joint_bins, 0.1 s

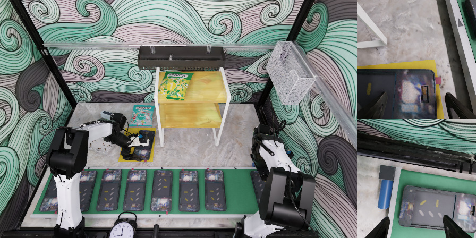R joints -13 89 58 -53 24 65, 254 -437 96, 1 -42 -91, -98 -16 6, 76. L joints -10 125 83 -44 40 83, 383 118 30, -6 -64 -77, -99 10 -1, 78. Camera -130 -60 887, 65 -1 -76, 0 -100 1

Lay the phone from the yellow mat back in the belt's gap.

128 128 128 128 128 128 211 128 129 127 130 128 128 219
